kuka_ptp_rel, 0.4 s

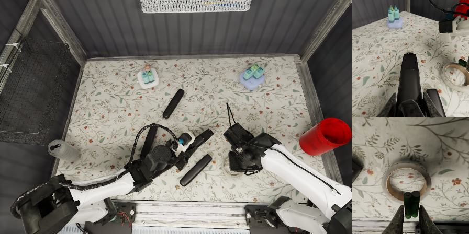R joints 34 76 47 -59 1 33, 169 -189 71, 1 1 -100, 3 -100 -1, 19. L joints -55 80 27 29 -5 -2, 232 -9 122, 58 -70 -41, -77 -63 0, 32. Camera -1 -3 868, 42 7 -90, 2 -100 -6

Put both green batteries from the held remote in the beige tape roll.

R: PTP_REL {A1 -0.18, A2 1.39, A3 -3.63, A4 5.01, A5 -0.03, A6 -0.68}
R: GRIP(0.0)
L: GRIP(0.0)
